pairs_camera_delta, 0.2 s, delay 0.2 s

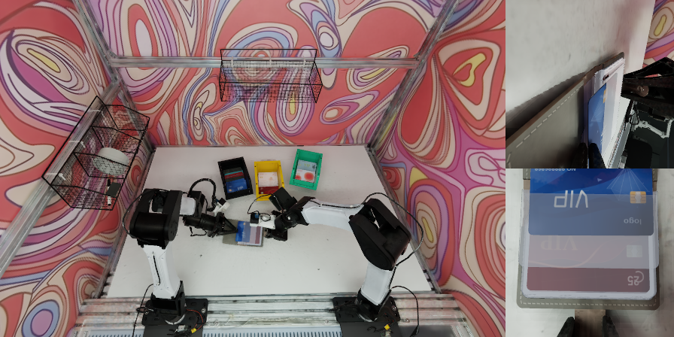R 58 251 907, -47 54 70, 9 -76 65, 22. L -72 241 916, 89 35 29, 45 -56 -70, 0. Camera 878, 0 -64 -77

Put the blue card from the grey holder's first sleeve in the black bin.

R: position x=+0 y=+0 z=+0 rotation rx=+0.0 ry=-0.9 rz=+0.2 grip=-13 | L: position x=-19 y=-6 z=-2 rotation rx=+0.1 ry=+1.3 rz=-0.9 grip=-1
